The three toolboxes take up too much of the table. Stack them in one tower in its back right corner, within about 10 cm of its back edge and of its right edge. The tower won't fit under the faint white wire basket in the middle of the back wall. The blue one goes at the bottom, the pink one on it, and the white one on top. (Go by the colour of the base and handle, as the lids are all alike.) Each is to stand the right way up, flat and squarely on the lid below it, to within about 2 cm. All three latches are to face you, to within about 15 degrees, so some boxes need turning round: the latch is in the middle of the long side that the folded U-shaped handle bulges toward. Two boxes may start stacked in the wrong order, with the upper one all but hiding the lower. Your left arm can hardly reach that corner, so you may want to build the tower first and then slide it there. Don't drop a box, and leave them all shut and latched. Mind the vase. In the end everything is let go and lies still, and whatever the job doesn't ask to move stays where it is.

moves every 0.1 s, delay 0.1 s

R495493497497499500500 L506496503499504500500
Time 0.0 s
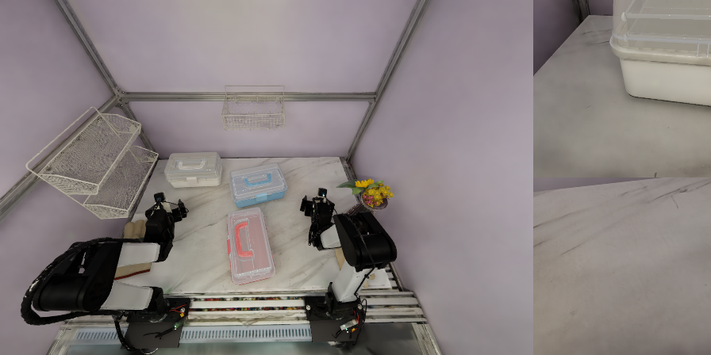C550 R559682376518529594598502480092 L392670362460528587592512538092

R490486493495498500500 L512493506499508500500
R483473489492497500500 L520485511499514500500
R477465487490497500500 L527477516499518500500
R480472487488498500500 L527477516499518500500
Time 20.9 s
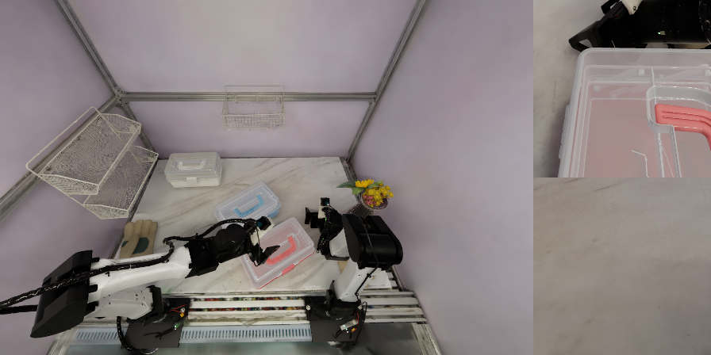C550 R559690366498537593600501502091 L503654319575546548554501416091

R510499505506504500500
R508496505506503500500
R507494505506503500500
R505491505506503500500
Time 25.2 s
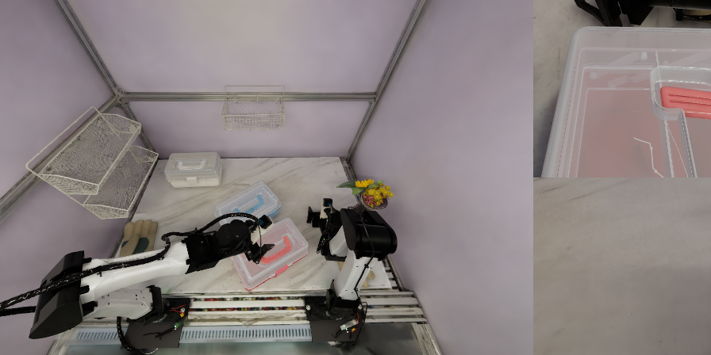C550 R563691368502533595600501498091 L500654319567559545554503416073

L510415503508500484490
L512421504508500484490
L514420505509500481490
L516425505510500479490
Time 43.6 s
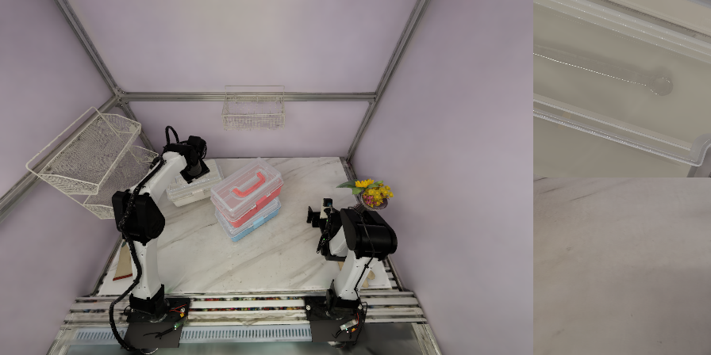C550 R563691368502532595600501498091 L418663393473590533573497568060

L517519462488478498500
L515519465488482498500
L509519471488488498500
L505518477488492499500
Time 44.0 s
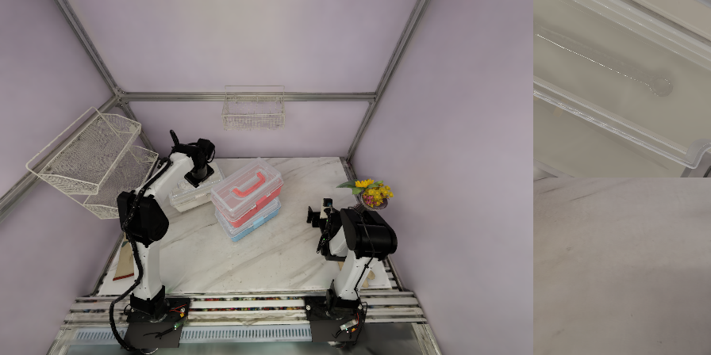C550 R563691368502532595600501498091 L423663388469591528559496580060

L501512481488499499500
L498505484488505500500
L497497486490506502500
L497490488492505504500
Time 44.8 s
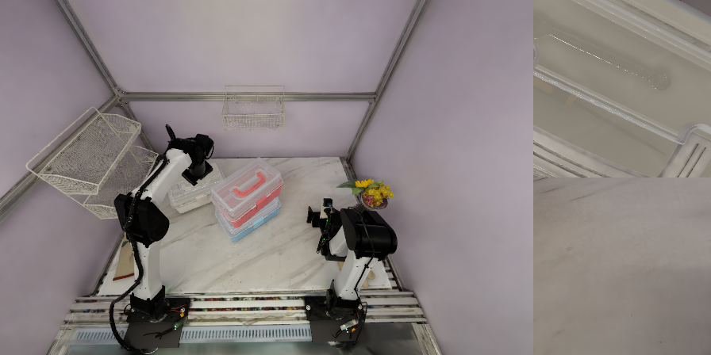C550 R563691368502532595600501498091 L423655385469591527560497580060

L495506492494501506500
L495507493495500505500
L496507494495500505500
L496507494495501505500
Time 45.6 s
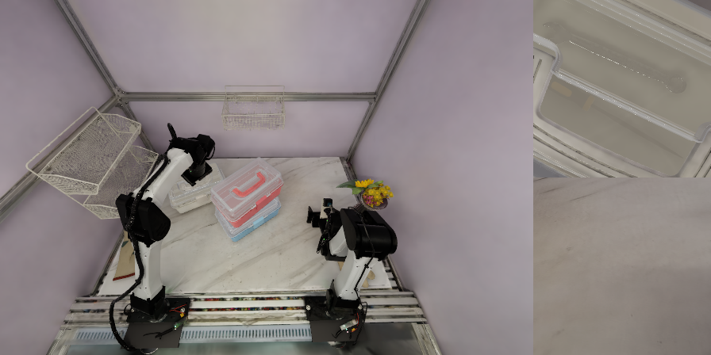C550 R563691368502532595600501498091 L422655383464590524560503580060

hold
hold
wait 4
L492500507501503500500
L484501513501507500500
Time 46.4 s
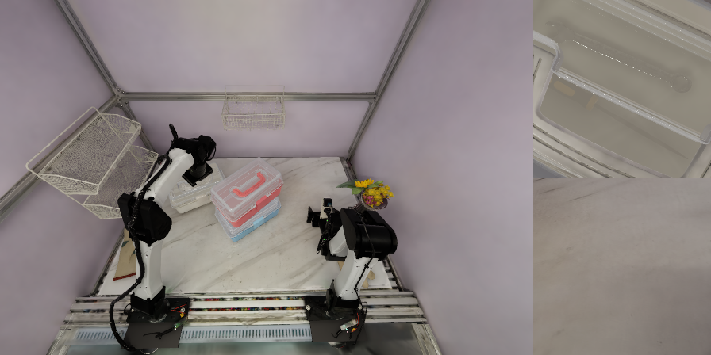C550 R563691368502532595600501498091 L422656383464590523560504580060

L474501522502511500511
L465502528502514501511
L464503529502515500507
L467504531502517500509
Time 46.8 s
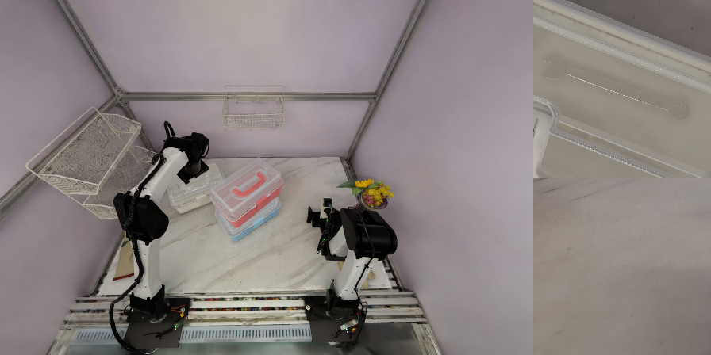C550 R563691368502532595600501498091 L415656389464589527566504575070

L470506532501519500509
L473507532501519499505
L471506534502520499510
L470503535503520499510
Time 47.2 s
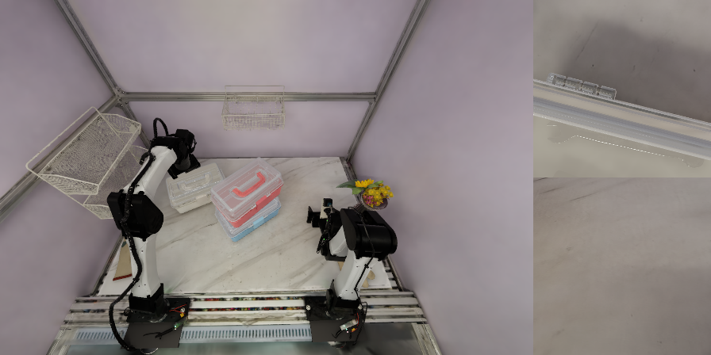C550 R563691368502532595600501498091 L404657397467589532576506565080

L472500535504519499506
L477512532503517498500
L482525528501515497500
L488530522499513497500
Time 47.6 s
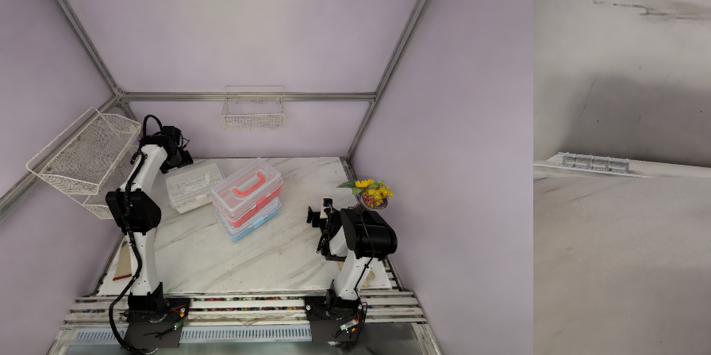C550 R563691368502532595600501498091 L394659405471588537584505553088

L493532519499509496500
L497529516500506496500
L501517510502504496500
L503511504502503496500
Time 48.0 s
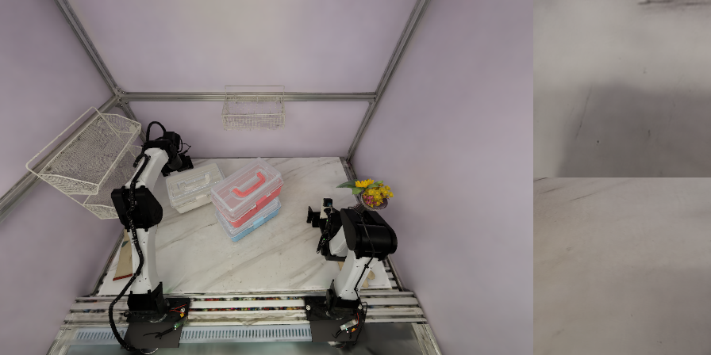C550 R563691368502532595600501498091 L392669408475590534588507547088

L504508495501501496500
L505504487499500496500
L505501480498498496500
L504501477497495496500
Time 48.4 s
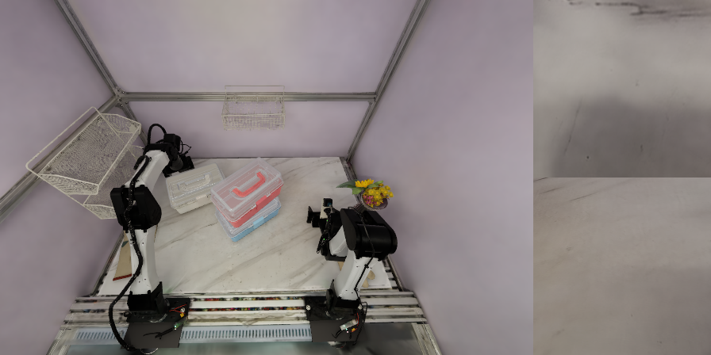C550 R563691368502532595600501498091 L392671409475589537588504548088

L503502473496491496500
L502502471496489496500
L502501469496487496500
L503501468496486496500
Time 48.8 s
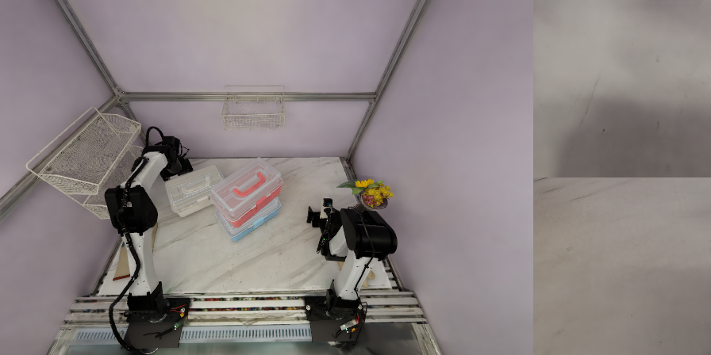C550 R563691368502532595600501498091 L391672403473590533584505554088

L505500468496485495500
L506500468497484495500
L507499468497484495500
L508499468497484495500
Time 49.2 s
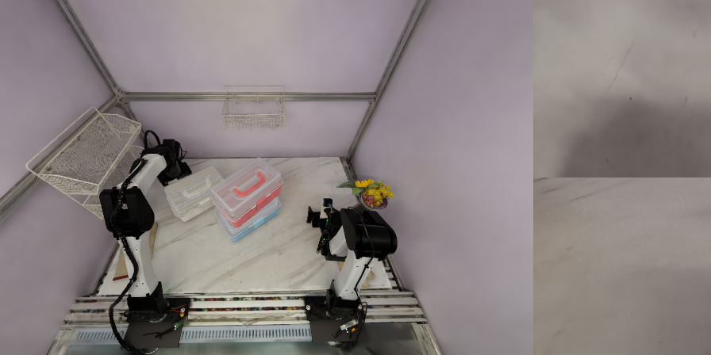C550 R563691368502532595600501498091 L391672397471591528577505563088

L508498468498484495500
L509498468498484495500
L508498472498487495500
L508498479499489495500
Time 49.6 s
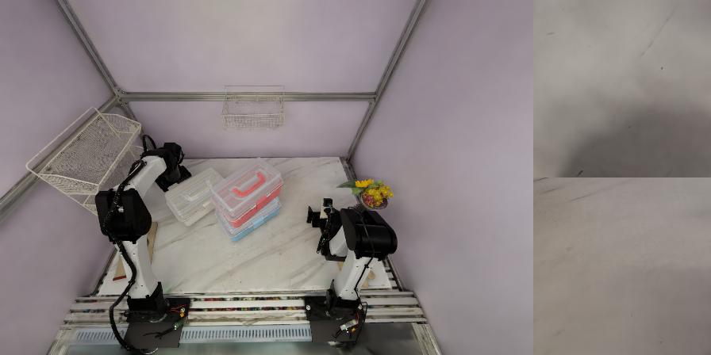C550 R563691368502532595600501498091 L392672389469593521567506574088

L506498485499493496500
L506498488500495496500
L505487490500497497500
L505476491500498497500
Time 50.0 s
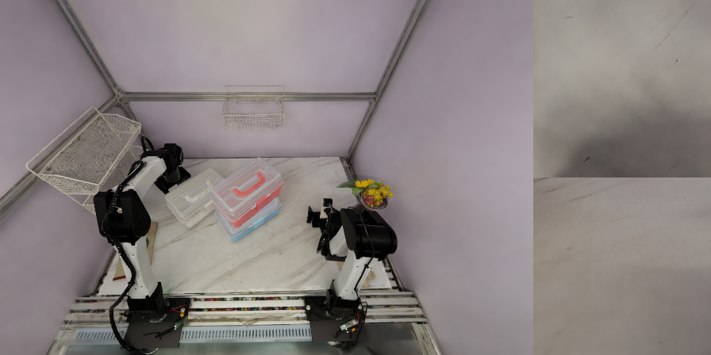C550 R563691368502532595600501498091 L392672386468593519562505578088

L505458493502502497500
L505443498505505498500
L507450498509512498500
L510461495511518499500
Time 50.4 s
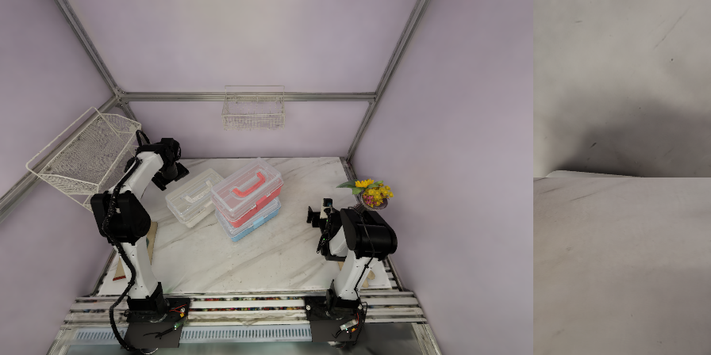C550 R563691368502532595600501498091 L392663386468593520562505578088

L512474494512522499500
L513481501514525499500
L514485508516526499500
L514487511517527499500
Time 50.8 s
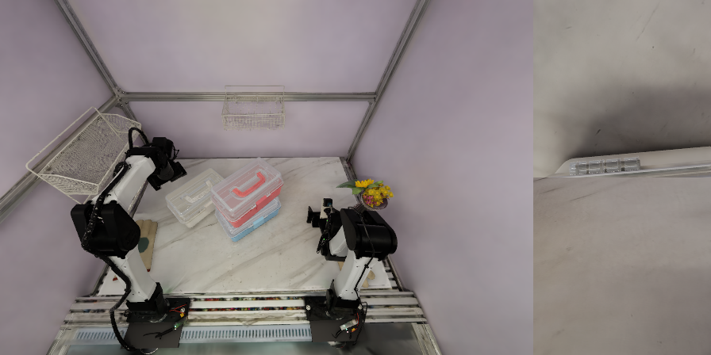C550 R563691368502532595600501498091 L394657382471591530574501568088

L514485513519527498500
L514482514520527498500
L512481514521527498500
L511480513521527499500
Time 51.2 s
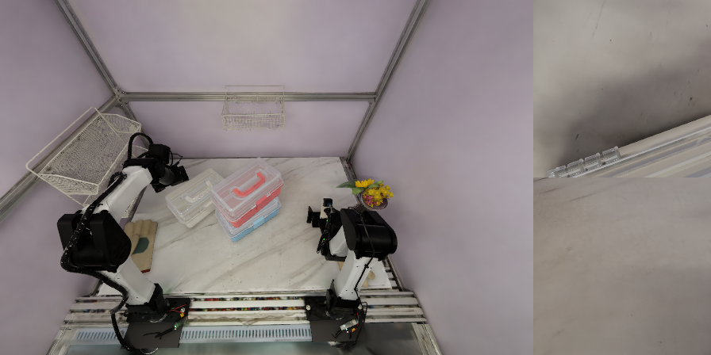C550 R563691368502532595600501498091 L398658382483587545589494545088

L512481512521527499500
L513480512522527499500
L513480512522528499500
L513479511522528499500
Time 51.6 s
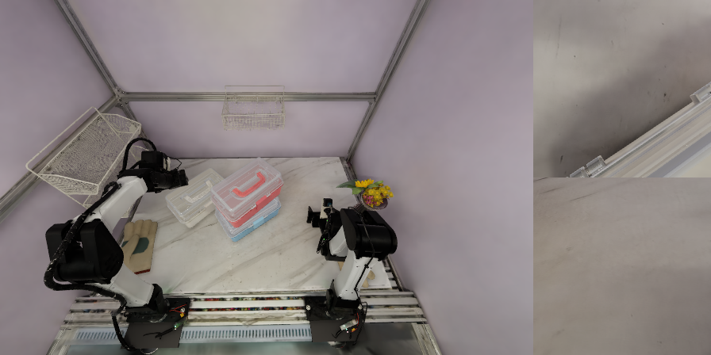C550 R563691368502532595600501498091 L401658382495582558597490523088

L514479511522528499500
L515478509522529499500
L516478508523529499500
L516478507523529499500
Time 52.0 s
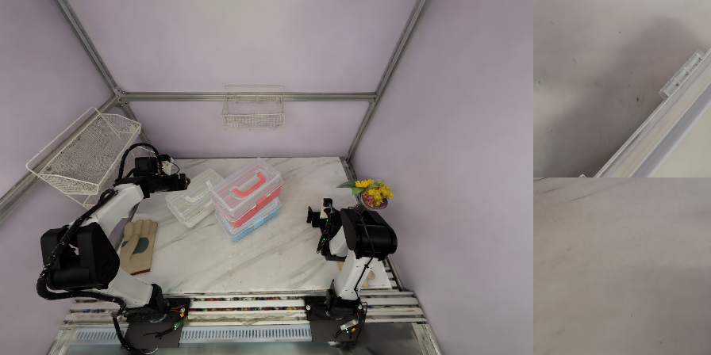C550 R563691368502532595600501498091 L403659382510575566599487499088

L517478506523529499500
L517478505524529500500
L517478504524529500500
L517481503523530499500
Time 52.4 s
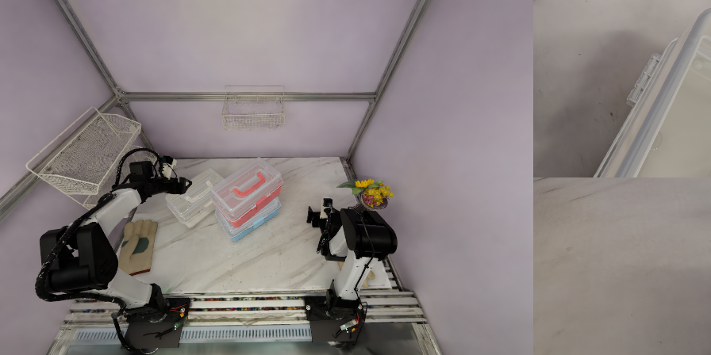C550 R563691368502532595600501498091 L406659383527566571596488475088

L517481502522530499500
L516486501521530499500
L515491500518526499500
L514491499517523499500
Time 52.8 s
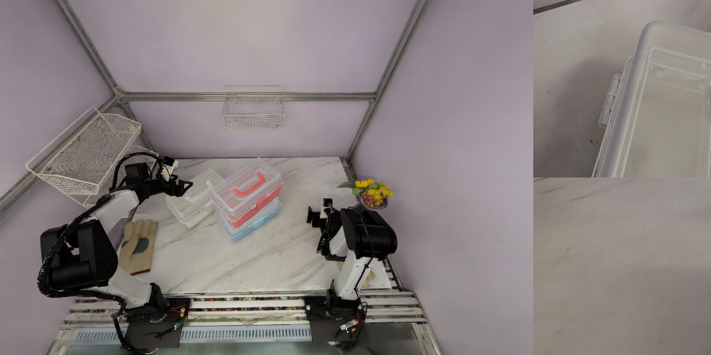C550 R563691368502532595600501498091 L409657383543556571587493452088

L511488499514517498500
L508487499512512498500
L505487500509508498500
L503489500508506498500
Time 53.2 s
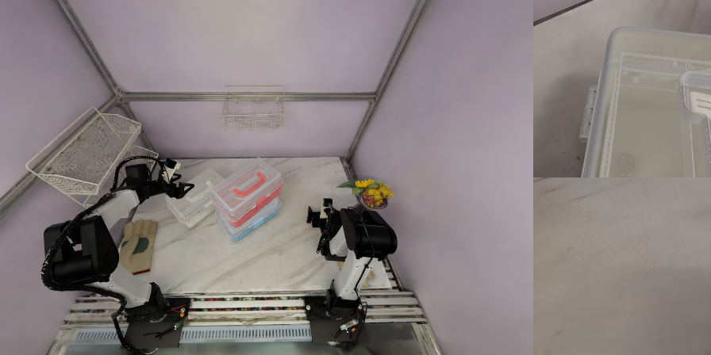C550 R563691368502532595600501498091 L411657383552551568581497441088

L502489501507505498500
L502490501507505498500
L502491500506504498500
L502494500504503498500
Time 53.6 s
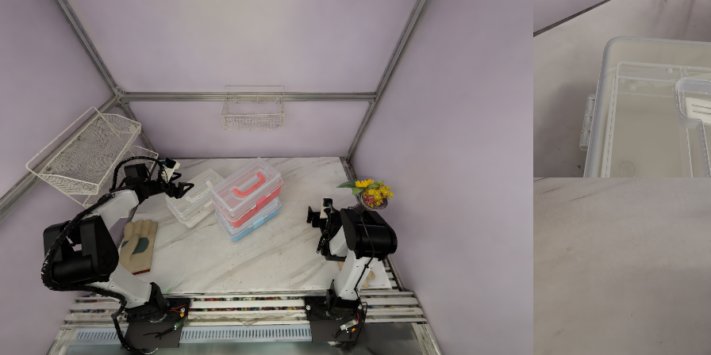C550 R563691368502532595600501498091 L412655383554548569579499438088

L502497499
hold
L500502498
L500503498
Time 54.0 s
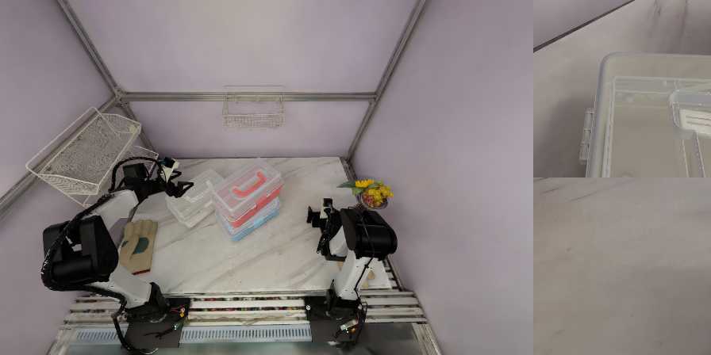C550 R563691368502532595600501498091 L412654383557545569577500436088

L499502499
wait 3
L503503497500502500500
L507506494500504500500
L507510494500504500500
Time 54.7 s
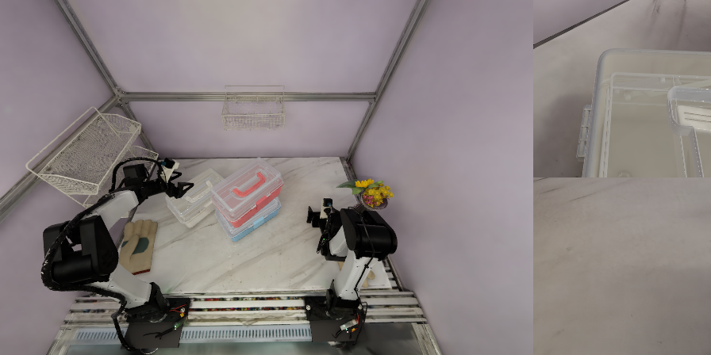C550 R563691368502532595600501498091 L412655383557545568577499436088

L505511496500503500500
L504513499
L503516501
L503519501
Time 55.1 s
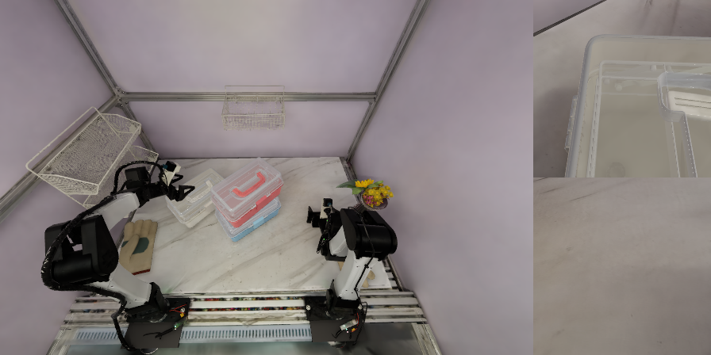C550 R563691368502532595600501498091 L413658381558546567576499435088

L503519501
L503513502
L502509503
L502505503
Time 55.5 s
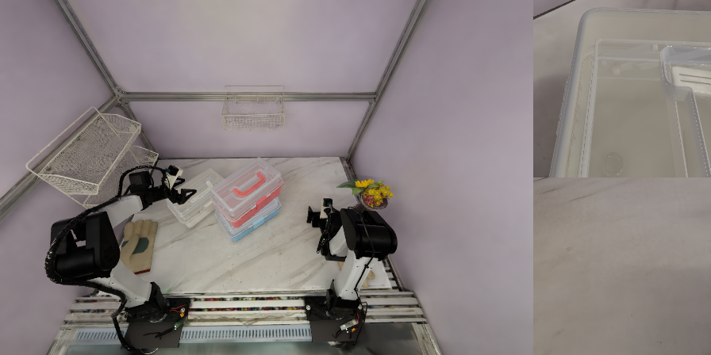C550 R563691368502532595600501498091 L413663381559546567576499435088

L502505501
L502506500499501500460
L502506499499501500460
L501506501499500501460
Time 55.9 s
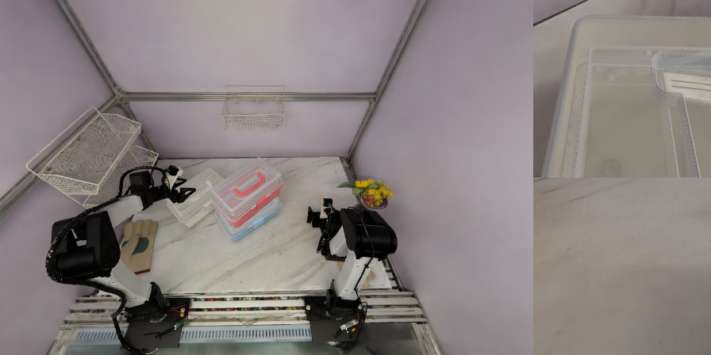C550 R563691368502532595600501498091 L414663381560544567575499434071

L501506501499500501460
L501506501499500501460
L501506501
L500498501
L499490501
L498467499499498501490
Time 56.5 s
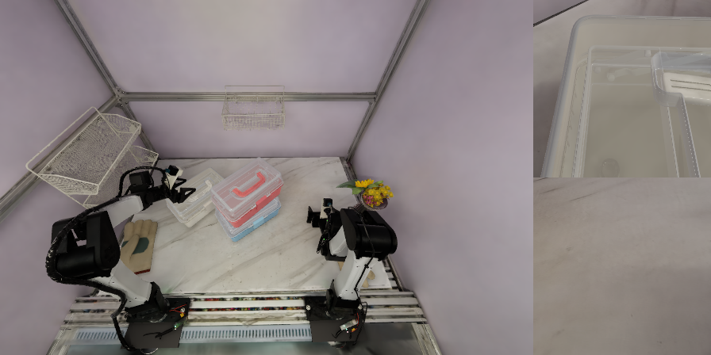C550 R563691368502532595600501498091 L414663381560544567575499434071

L497444497499497501490
L494423491500494501490
L496427490502495500490
L497412486506494498490
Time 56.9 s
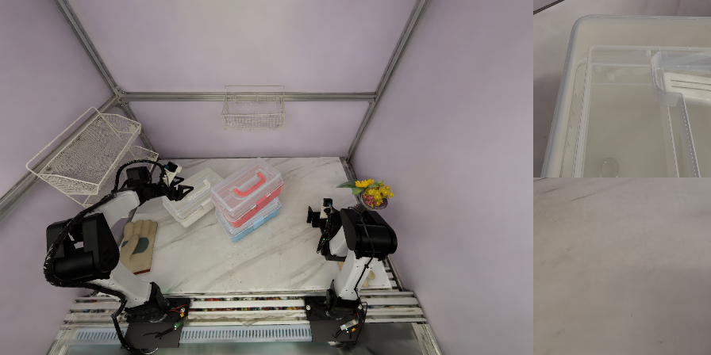C550 R563691368502532595600501498091 L412659380555552565577497437071

L500422492509496496490
L496409489511493496490
L498419493512495496490
L499427495513497496490
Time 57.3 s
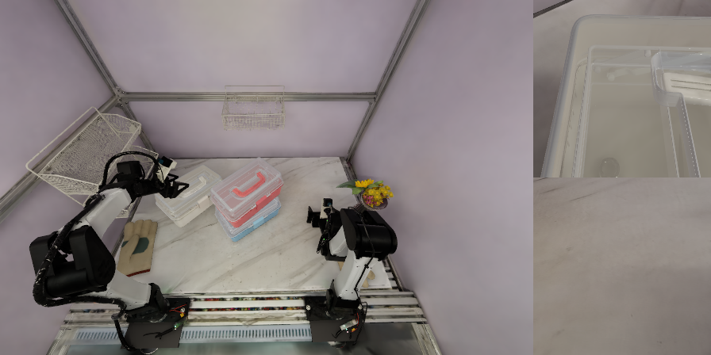C550 R563691368502532595600501498091 L410649377551556566581496441071

L498415492514495497490
L499423493513496496490
L500426494513497497490
L498411490515495497490
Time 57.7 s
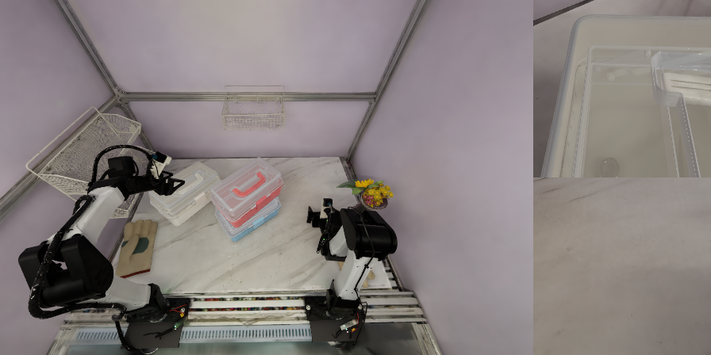C550 R563691368502532595600501498091 L408642375547557567584495445071

L500420491514496497490
L501426492515497497490
L499414486515495497490
L500422488514496497490
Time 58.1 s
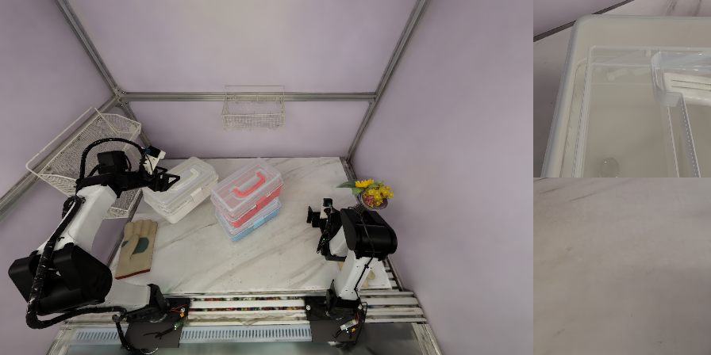C550 R563691368502532595600501498091 L407635374544557570586496449071

L501426490515496497490
L499413485516494497490
L501422486515496497490
L502427489515497497490
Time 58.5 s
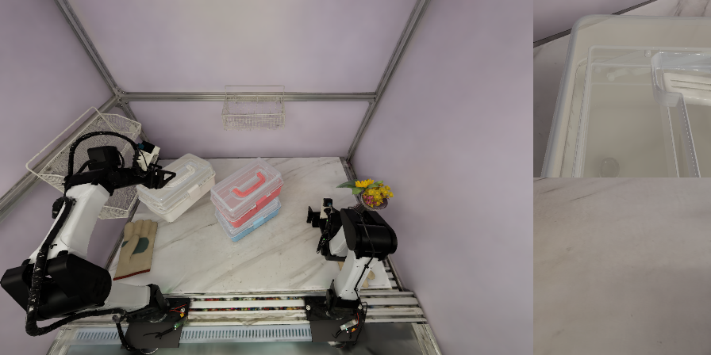C550 R563691368502532595600501498091 L405627372541557571588496453071

L500415484516495498490
L501424485514496498490
L502428487515497498490
L500421484515495498490
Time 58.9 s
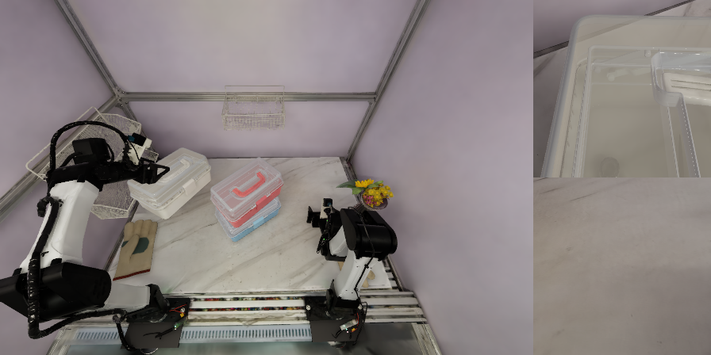C550 R563691368502532595600501498091 L403618370537557574590497457071

L498412477514492497490
L499414479515493497490
L502429485515496497490
L502438483512495497490
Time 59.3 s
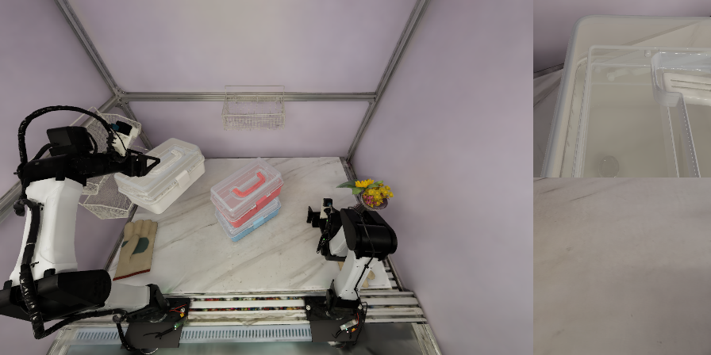C550 R563691368502532595600501498091 L401605367532554578593499463071

L500432479510493497490
L500431482512494498490
L500428483514494498490
L501435481512494498490
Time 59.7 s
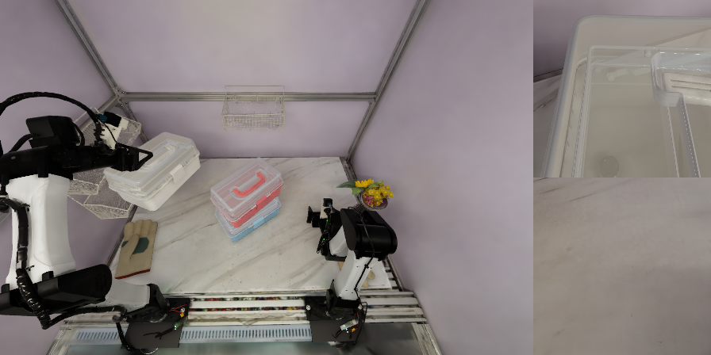C550 R563691368502532595600501498091 L400597365528555579594499467071

L501440482511494497490
L500442483511495497490
L502449483511496497490
L504454485511497498490
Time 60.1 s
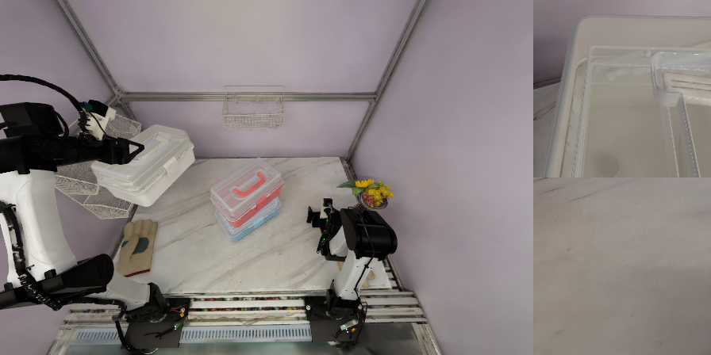C550 R563691368502532595600501498091 L398587363523555581596500473071

L509462486511499498490
L513464487512500498490
L524465489513503498490
L533464490514504498490
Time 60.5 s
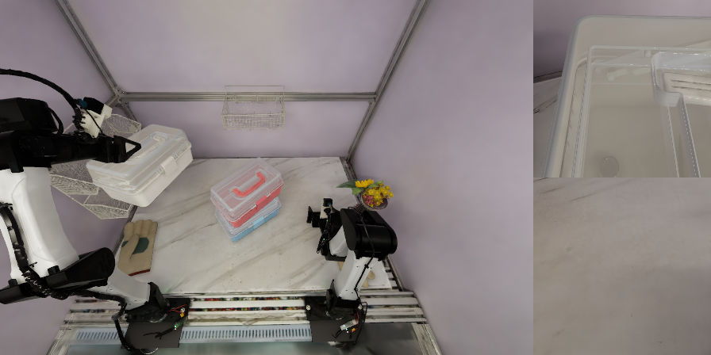C550 R563691368502532595600501498091 L397586361522557579597498475071

L546462489515507498490
L552455487518508498490
L543448486520506497490
L541447486521505497490
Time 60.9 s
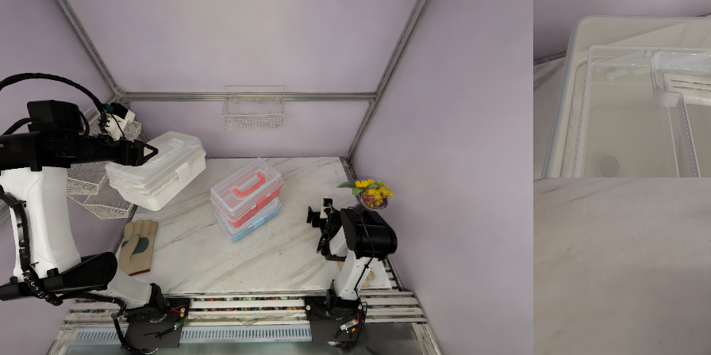C550 R563691368502532595600501498091 L408591362527562574595497468071

L541449488521505496490
L542451489520505496490
L546452490520506494490
L546450492520506493490
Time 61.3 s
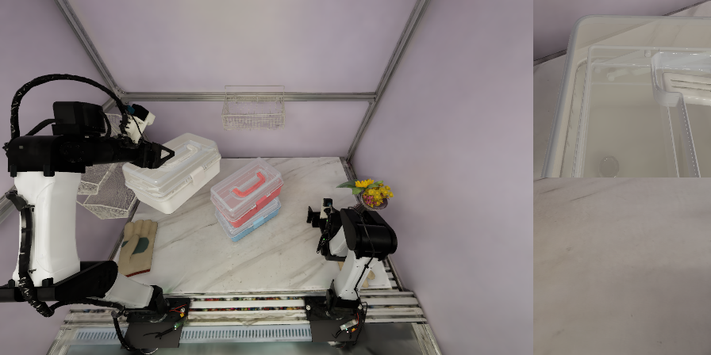C550 R563691368502532595600501498091 L423591360534562571591498458071

L542450493520505493490
L542449496520505492490
L542452501520506491490
L541454505519506490490
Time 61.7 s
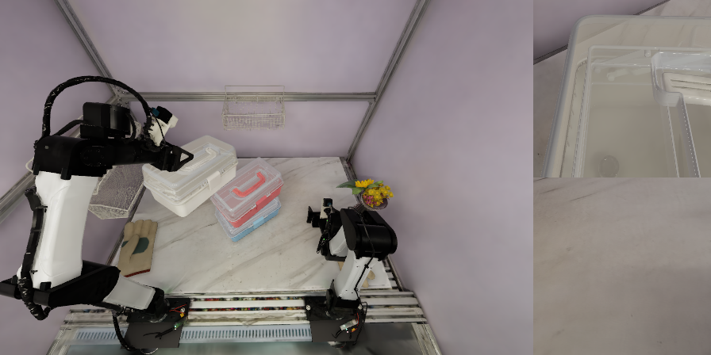C550 R563691368502532595600501498091 L438592359540561568586500450071

L542458510517506489490
L543460514517507489490
L542460513516507489490
L540461510515507489490
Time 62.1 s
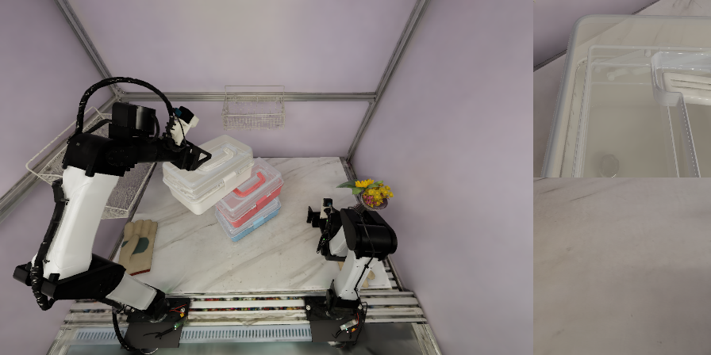C550 R563691368502532595600501498091 L451593362547559565581500442071

L536461507514507490490
L531462504513506490490
L524462502512505491490
L521462500512505491490
